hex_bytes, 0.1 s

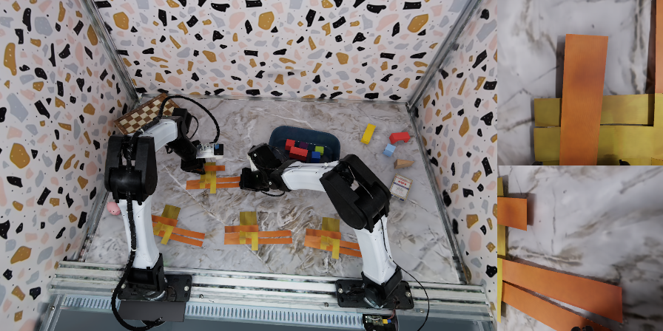R -38 877 487, -57 77 28, 82 55 13, 0. L -181 873 554, 34 94 2, 7 0 -100, 41. Camera 893, -2 84 54, 100 2 0

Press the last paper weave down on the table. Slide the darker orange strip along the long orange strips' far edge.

7FC7F97FF800800800FFF80080080080080080088A
